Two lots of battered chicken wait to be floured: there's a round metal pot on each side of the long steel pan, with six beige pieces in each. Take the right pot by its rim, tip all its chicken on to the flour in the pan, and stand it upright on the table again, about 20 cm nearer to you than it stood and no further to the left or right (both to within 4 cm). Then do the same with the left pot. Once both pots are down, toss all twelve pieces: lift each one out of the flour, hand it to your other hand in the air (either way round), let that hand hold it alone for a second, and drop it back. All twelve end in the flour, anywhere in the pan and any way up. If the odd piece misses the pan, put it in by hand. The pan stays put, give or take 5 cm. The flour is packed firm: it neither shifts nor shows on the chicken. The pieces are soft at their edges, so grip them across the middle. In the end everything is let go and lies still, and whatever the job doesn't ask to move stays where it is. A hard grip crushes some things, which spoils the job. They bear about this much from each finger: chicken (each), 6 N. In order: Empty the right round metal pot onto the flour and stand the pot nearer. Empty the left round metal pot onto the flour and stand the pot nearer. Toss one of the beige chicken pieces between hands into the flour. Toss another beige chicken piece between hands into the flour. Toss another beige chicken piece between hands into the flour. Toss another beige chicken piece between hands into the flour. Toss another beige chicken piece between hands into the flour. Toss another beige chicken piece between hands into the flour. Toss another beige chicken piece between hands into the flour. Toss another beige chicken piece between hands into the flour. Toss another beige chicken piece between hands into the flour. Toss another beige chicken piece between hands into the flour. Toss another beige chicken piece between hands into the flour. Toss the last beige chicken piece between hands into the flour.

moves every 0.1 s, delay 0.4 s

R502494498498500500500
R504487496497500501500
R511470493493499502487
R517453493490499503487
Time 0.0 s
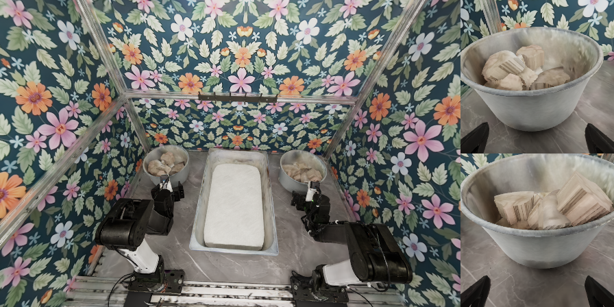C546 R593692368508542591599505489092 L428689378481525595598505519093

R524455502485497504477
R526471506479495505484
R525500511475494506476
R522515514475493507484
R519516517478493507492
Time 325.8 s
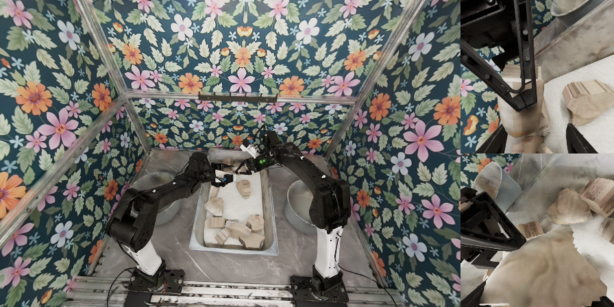C546 R515663380423564508551554567080 L506667379586536537499572431056

R484492485499493506500 L517487505504502497500
R483491485499493506500 L516487503504502497484
R483491484499493507500 L515487502504503497484
R482490484499493507500 L514489500503504498490
R481490485499493507500 L514491498502504498500
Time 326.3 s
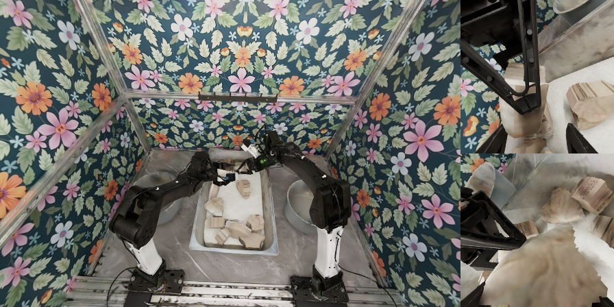C546 R517663382425565510554553566080 L507667381585536538500573431056

R481489486500492507500 L514491498502504498500
R481489486500492507500 L514491497502504498500
R481489486500492507500 L514491497502504498495
R484490488500493506500 L512491498502504498495
R497493500502498504500 L504492501502502498500
R503495505502500503500 L501492502
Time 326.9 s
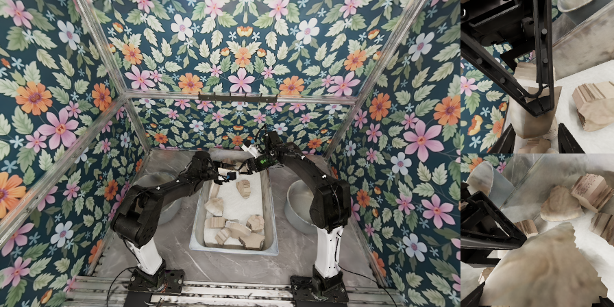C546 R517664381425566509555553565080 L508666383585535540502574433041

R502496504 L500494501
R502497503 L500495501
R502499503 L500496500
R502499503 L500497500
R502500502 L500498500
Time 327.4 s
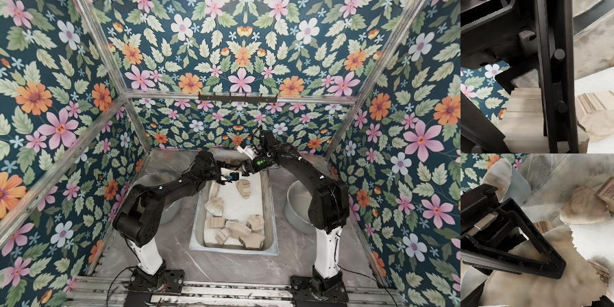C546 R511662377421561502546557568080 L512665382586534538500575433037

R502500502
R502501502
R502501502
R502501501
R502501501
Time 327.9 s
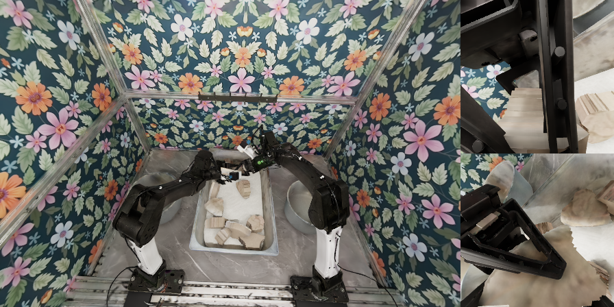C546 R511661377420560502545557568080 L512664382587533538501575434037

R502501501
R502501501
R502501501
R502501501
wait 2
R501501501500501499512
R501501500500501499512
R501502499500501498507
R502502497 L498500503
R503502497498501498500 L498500503
R502502496497501499500 L498500504
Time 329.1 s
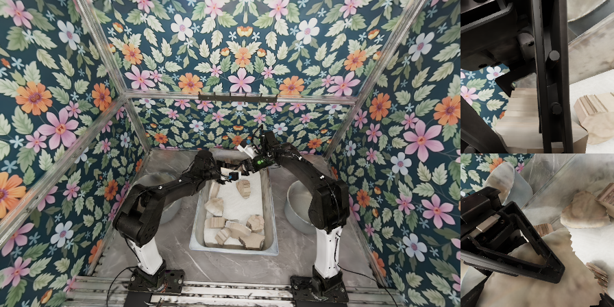C546 R511661378420559503545557569088 L512664381588532536500575434037

R502503496497500499500 L498500503
R501503496497500499500 L498500503
R505499498 L498500503
R508495499 L499500502
R516487499
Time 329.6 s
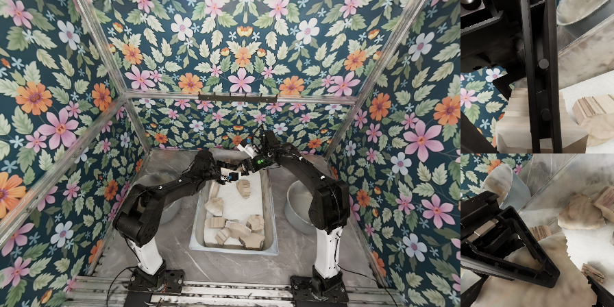C546 R511660378420560505546555570091 L512664381588532535500575434037

R524477500
R523473501
R519473500503499502500
R513481497501499500500
R510488496499499498500
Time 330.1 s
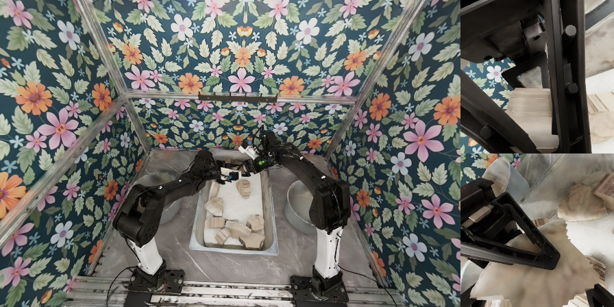C546 R513662377422562502547557567091 L512664382587532537500575434037

R513499496497502493479 L500500499
R517508497495505487479 L500500498
R518523498493509482482 L501506490498503503500
R516531500492511479493 L502513482497506506500
R510537501492512479500 L503522470495509510500
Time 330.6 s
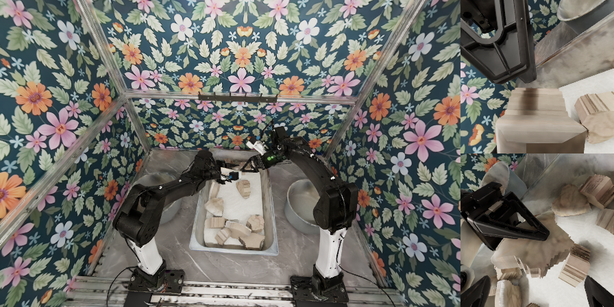C546 R522655377423564505550556566087 L512664382587532538501575434037

R505540501491511480500 L503527461494512513500
R502540500491510482500 L501526459494513513500
R501543501491510483500 L500529455493514513500
R500546503490510482500 L498533453491514514500
R499546503490509483500 L498534453491513514500
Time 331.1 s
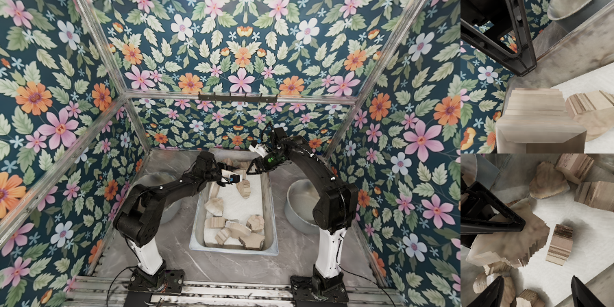C546 R527661376438578507567548556065 L513668379586538533494573432037

R498540503491508486500 L498534452491514514500
R499529504494506489500 L497531454492513513500
R499519505496505492500 L495528458492512512500
R498515505497504494500 L494524464493510510500
R497514504497503495500 L493521469494508509500
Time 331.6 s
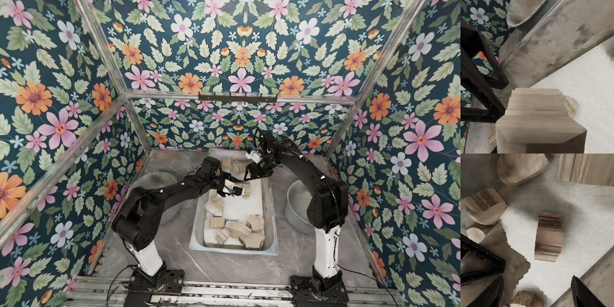C546 R526672375455589505580539545065 L514677366583553518473566430037

R498515503497502496500 L493519473495506508500
R498514503497501497500 L493518475495505507500
R498513503497500498500 L493516478495505507500
R497513503497500498500 L493515480495504506500
R497512503497500498500 L493514481495504506500
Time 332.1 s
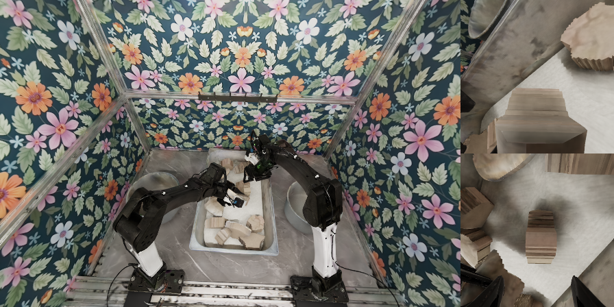C546 R526675375461592505585534540065 L515684355578563505457558431037

R498511502 L494513482496504506500
R499507500 L494514482496504506500
L494512484496503505500
L493511487496502504500
L493510489496502503500
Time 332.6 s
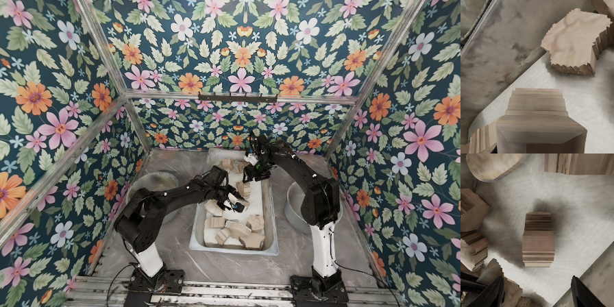C546 R526677376463593503586533539065 L515687351574567500452554432037

L493509490496502503500
L493509490496501503500
L493509490496501503500
L494508491497501502500
L495506493498501502500
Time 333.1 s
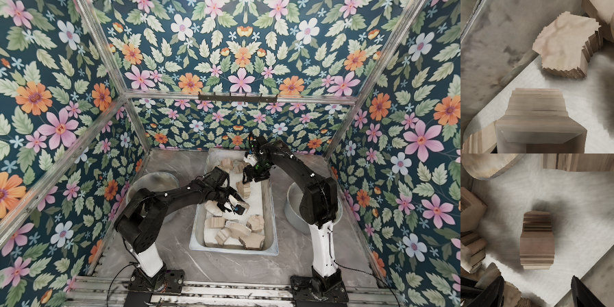C546 R526678376464593502586533538065 L515688349573568499449553432037

L497503496
hold
L500498500
L500498500
L500498500
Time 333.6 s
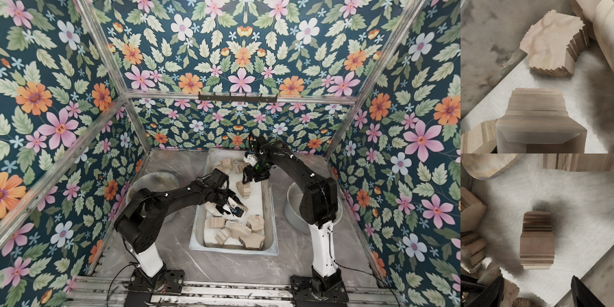C546 R526678376464593502586533538065 L513690347571571496447549431037

L500498500
L501498500
L501498500
L501498500
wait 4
L501501498499501500500
L501503496
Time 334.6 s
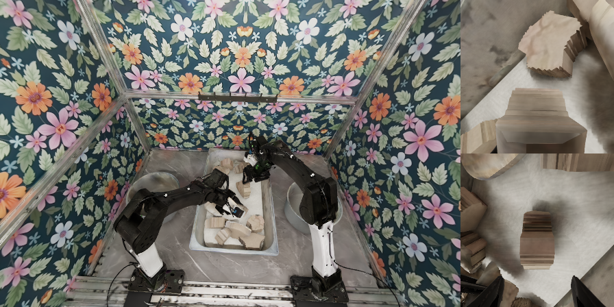C546 R526678376464593502586533538065 L513690347571571496447549431037

L501503496499501501516
L501503497499501501516
L501501498499501501509
hold
hold
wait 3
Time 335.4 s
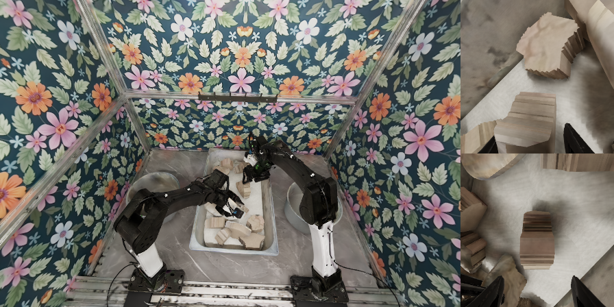C546 R526678376464593502586533538065 L513690346570571495446549432052

L497496501
L495490501
L487480503500497499500
L479470505499495497500
L473465512497488495500
L470466518494483493500
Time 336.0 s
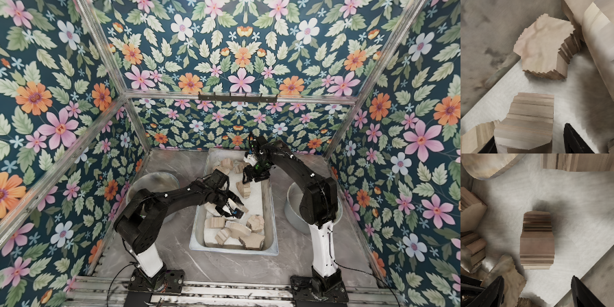C546 R526678376464593502586533538065 L513690345570572494445548432052

L472471522492480492500
L473475525490478491500
L475477528489476491500
L476476531489475490500
L478474535490475489500
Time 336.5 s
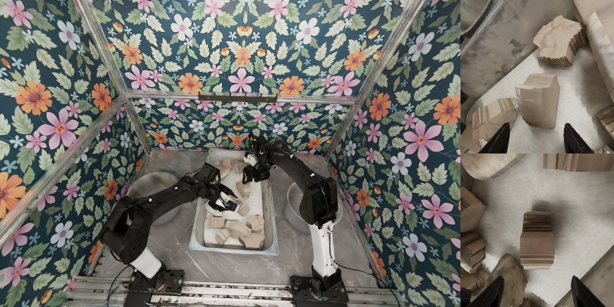C546 R526678376464593502586533538065 L505680349573569502455549425052

L478472538492475489500
L479472538493476489500
L481474535494477489500
L485479530495481491500
L488482526496484492500
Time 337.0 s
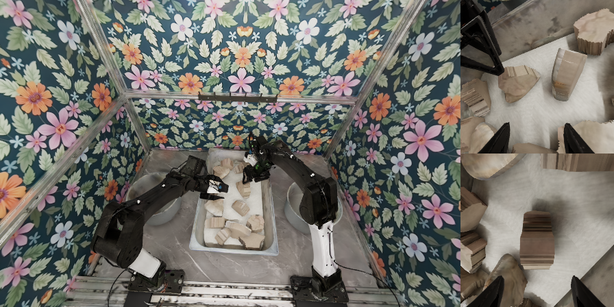C546 R526678376464593502586533538065 L495673360575564516484541410052

L489484525497486494500
L489487524498487495500
L489490522498488496500
L489494520499489497500
L490496519499490498500
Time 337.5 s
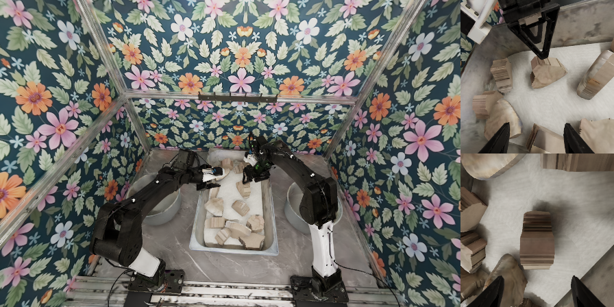C546 R526678376464593502586533538065 L489666369576559528509533406052

L490496520500491498500
L490495520500491498500
L490496521500491498500
L491498519500492499500
L493500517501493500500
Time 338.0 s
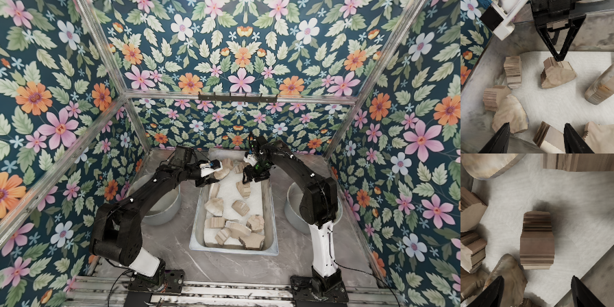C546 R526678376464593502586533538065 L487663373575557533519529406052

L493501515501494500500
L494501514501495500500
L494501513502496500500
L494501513502496500500
L495501511502496500500
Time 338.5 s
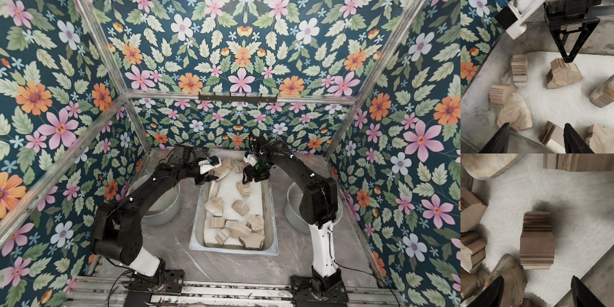C546 R526679376464593502586533538065 L486661375574557536524527407052

L497500507
L499499504
hold
hold
hold
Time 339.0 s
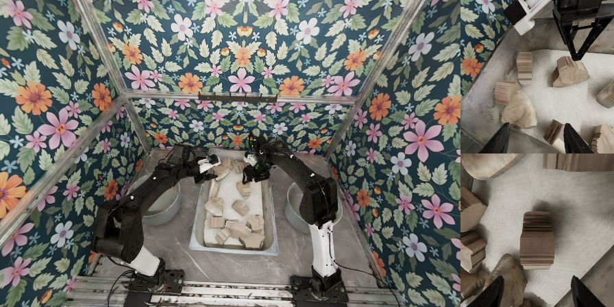C546 R526679376464593502586533538065 L485662378573556539527528408052

hold
R497507500500500501500
R495515501
R491526501500501502500
R488530500
R487529502
R489519504
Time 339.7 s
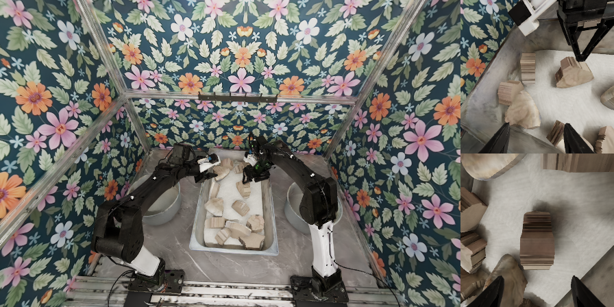C546 R525679376463593502586533539065 L485661379573556540528529409052

R491517505
R493518503
R494519502
R494519500
R495518500
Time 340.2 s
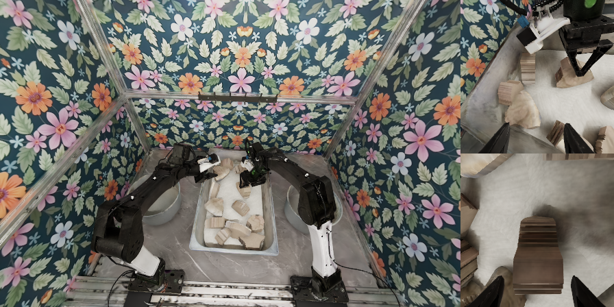C546 R522687376463593503586533538065 L485661379573556540528529409052

R495516500
R496516500
R496516499
R498514499
R499511499
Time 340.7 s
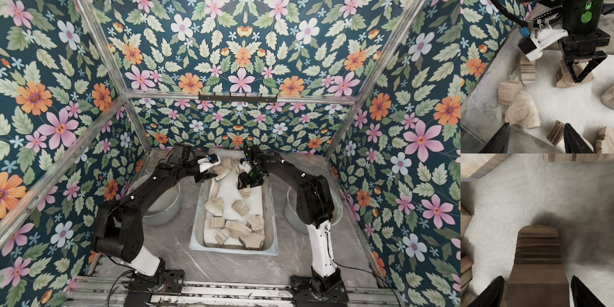C546 R520691376462592503586534538065 L485661379573556540528529409052

R500509499
R500508499
R500508498
R500508498
R500507498
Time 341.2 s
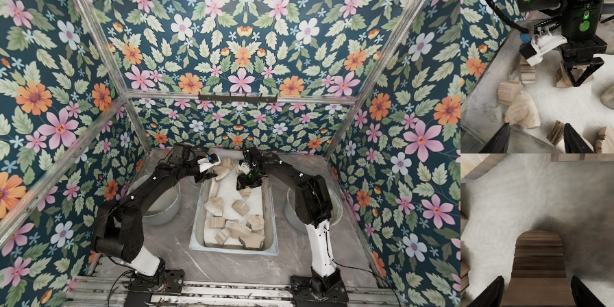C546 R519694377462592504586534538065 L485661379573556540528529409052

R500505499
R500502499
hold
hold
hold
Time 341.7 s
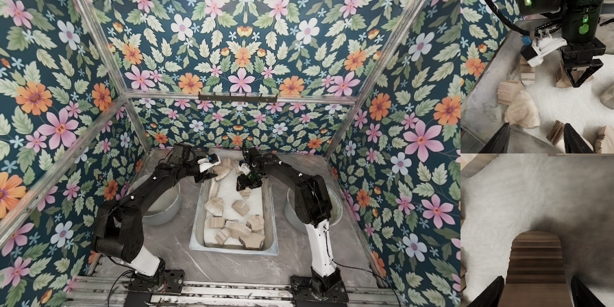C546 R519696377462592503586534538065 L485662378573556540528529408052

R499499499
R499499499
R499499499
R499499499
R499499499500500500476
R499499499500500500476
R499498500500500500487
R500497502
R501497502
R501497502
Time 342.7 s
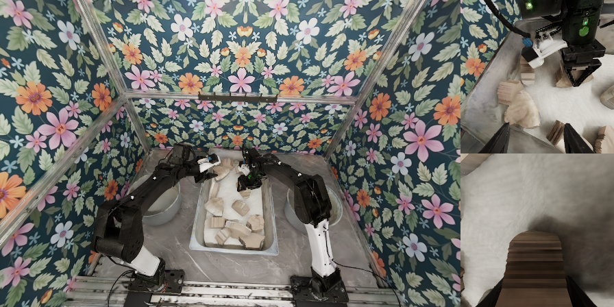C546 R519697376462593503586534538048 L485662378573556540528529408052

R501497502500500501495
R501497502500500501495
R500497502
R499497501
R499497501
R499498501
hold
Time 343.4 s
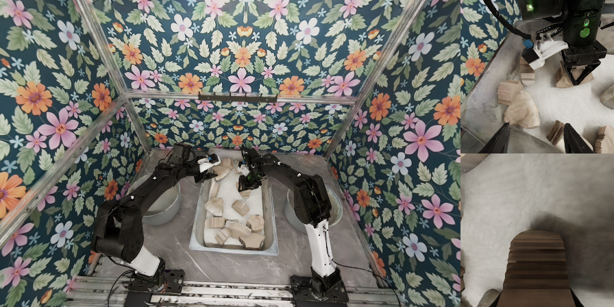C546 R519697376462593502586534538037 L485662378573556540528529408052

hold
hold
hold
R500497501 L501500498501501500500
R501493501 L502499496502501500500
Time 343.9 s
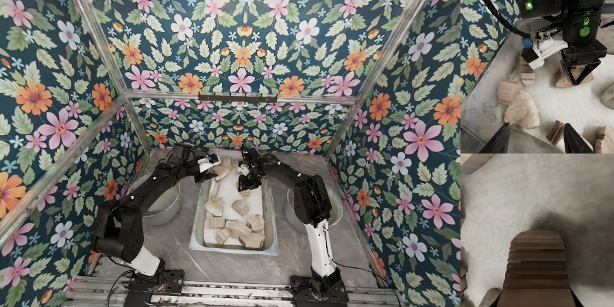C546 R518696376462592502586535538037 L485662378573556540528529408052

R500484501 L505497492506503500500
R500477500501499501500 L508494487511504499500
R497471499502497505500 L511488484516506499500
R496468497504494509500 L515480484520507498500
R493462497506491514500 L519475487523507498540
R490453498509489518500 L520477488523507498540
R487447499511488521500 L520480491523506498521
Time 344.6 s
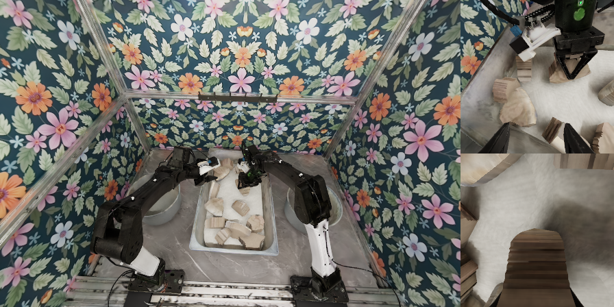C546 R517691377460592503585535538037 L485665376573556540527530408052

R485447499512487523500 L520481494523506498500
R485452498512487523500 L520483498522505498500
R486458498511488521500 L519483501521504498500
R487464497510489518500 L516483502519503498500
R488467497509490516500 L513486504517502498500
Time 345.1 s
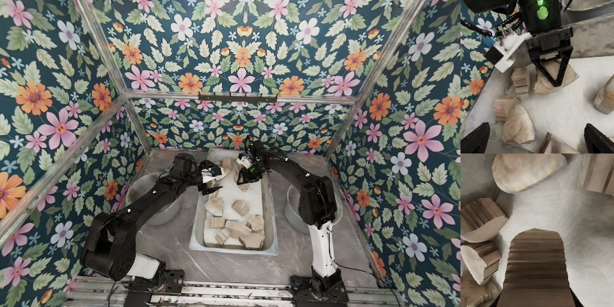C546 R515681377446584503575546547037 L491662370578546542519546413091

R490469497509492514500 L510490505514501498500
R492470497509493512500 L509493505512501499500
R494471498508494511500 L508496505510500499500
R495472497508494510500 L508496504509500500500
R496476498507495509500 L507496503507500500500
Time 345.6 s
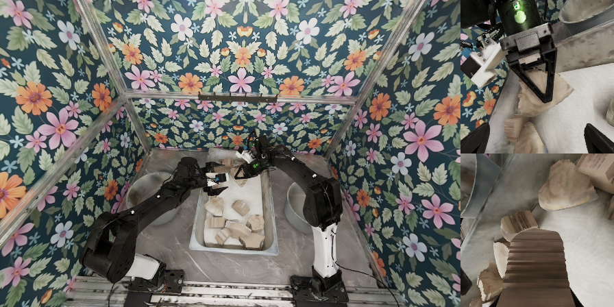C546 R512671378430572502559556558037 L497660369582536544515561422091

R495475498508496509500 L507497503507500500500
R495473498508496509500 L506497503507500499500
R495475498508496508500 L505497503506500499500
R497478497507497506500 L504498501505499500500
R498481498506498505500 L504497500504499500500
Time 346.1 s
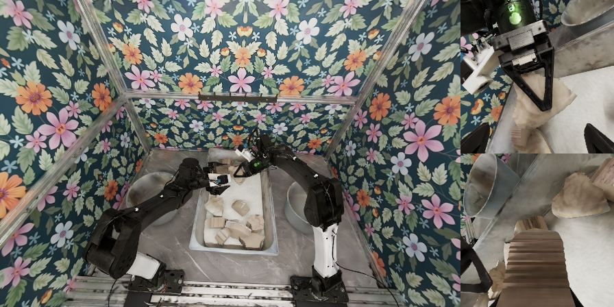C546 R510668378425566501552558562037 L499660370583532545514567427091

R499481498506498505500 L503497500503499500500
R499482498506498504500 L502498500
R499482498506498504500 L501498500
R499485498505499503500
R499490498503499503500 L501498500
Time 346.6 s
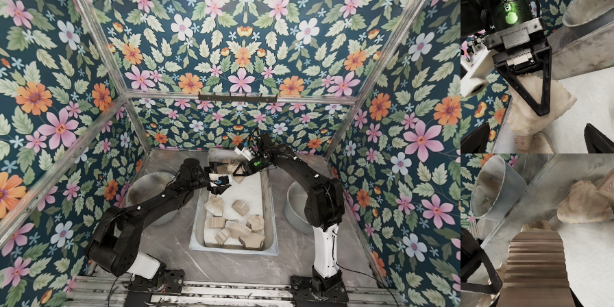C546 R509666378422563501548559565037 L501660371584530545513570429091

L500498500
R499504500
R500506501
R500505501
R500505501
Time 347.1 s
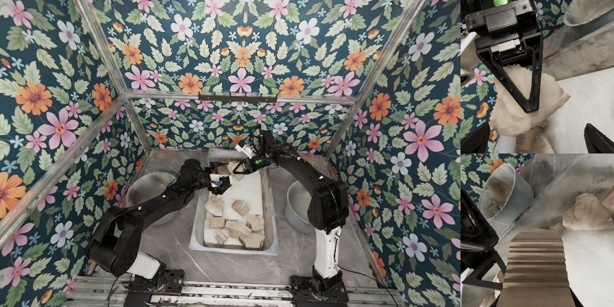C546 R509660377420559503545557569037 L501659371584529547514571431091

R500505501
R500505501
R500505501
R500504501
R500505501
R500504500
R500504500
R500504500
R500504501
R500503501
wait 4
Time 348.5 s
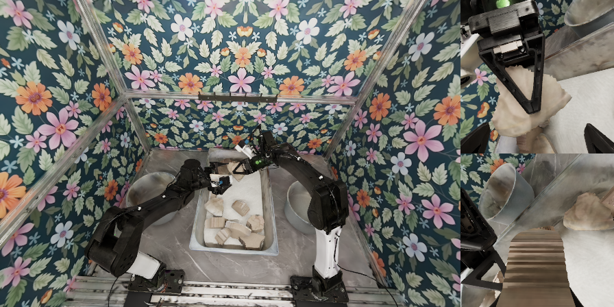C546 R509660377419559503545557569037 L501659371583529547514571431091

L504500502498501501500
L507500505497502503500
L514502509496502504500
L519502513497502503500
L520508514496501503500
L514511512496500503500
L511509512497499502500
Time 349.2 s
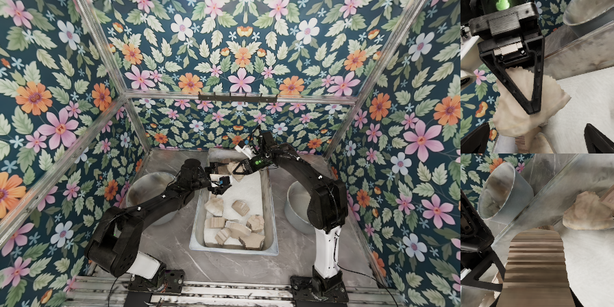C546 R509661377420559503545558568037 L501659371583530546513570430091

L510505511
L511504511
L511504512
L511503512
L510501512
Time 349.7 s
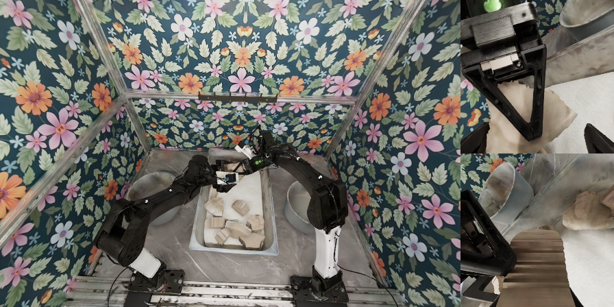C546 R509661377420559503545558568037 L507661373584534543509568428091

L510500512
L508499510
L506499509
L505498508
L504498508
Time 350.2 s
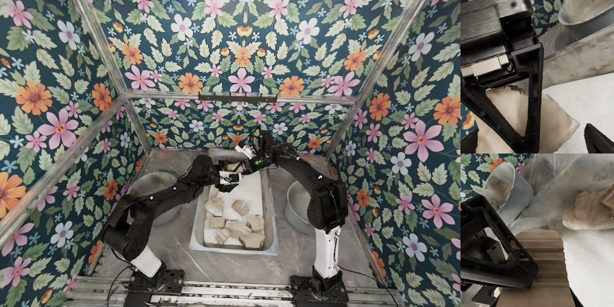C546 R509661377420559503545558568037 L510663375583535542508568427091

L505498508
L505498508
L504498507
L502498504
L500499502
hold
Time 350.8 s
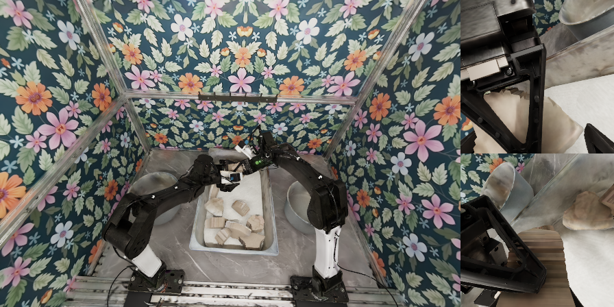C546 R509661377420560503545558568037 L511663376583535543508568427091

hold
hold
L500500501
L500499502
hold
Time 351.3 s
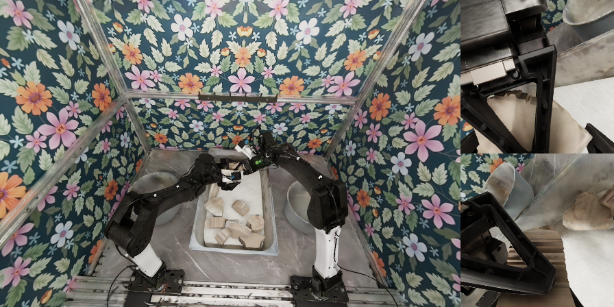C546 R509661378420559503545558568037 L512662377583535543510568427091

hold
L499501500500500501490
L499502500500500501490
L499502499500500501494
hold
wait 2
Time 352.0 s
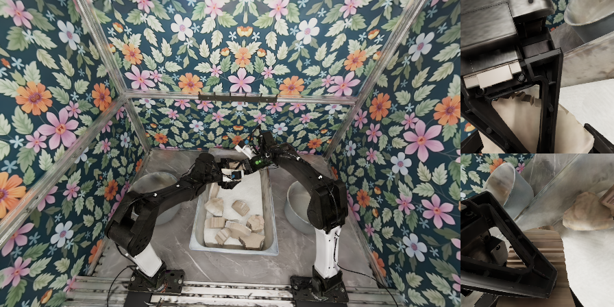C546 R509661378420559503545558568037 L512662378583534544510568428085

L499501500500500501494
L499501500500500501494
hold
hold
hold
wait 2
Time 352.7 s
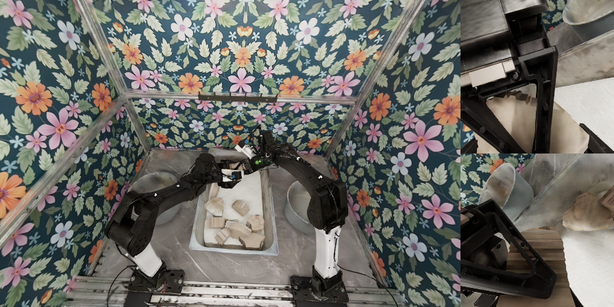C546 R509661378420559503545557569037 L512662377583535543509568427078

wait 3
R500501499500500499516
R500501499500500499516
R500501499500500500509
L501497500
L501496500
L501496500
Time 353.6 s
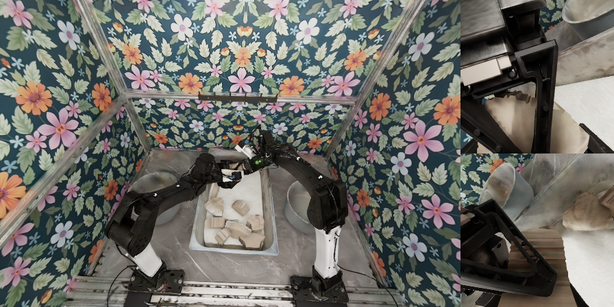C546 R509661378420559503545558568048 L512663377583536543509568427078

L501497500
L501496500
R504497500 L501497500
R508494500 L501497500
R519485500501500499500 L501497500
R531477498
R526475497502499500500
R531475494506499499500
R536479491509498497500
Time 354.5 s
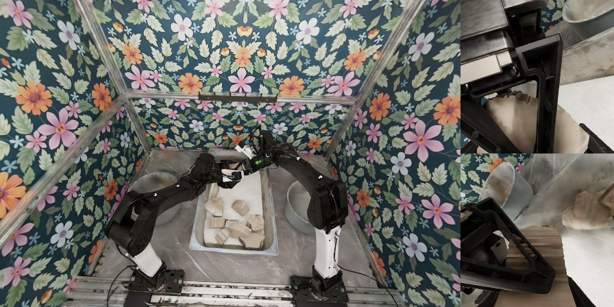C546 R510661378420560503545558568052 L512663378583536544509568428078

R539484489510498496500
R542494486511497494500
R543504484511497493500
R545510484512497491500
R533509489510498493500
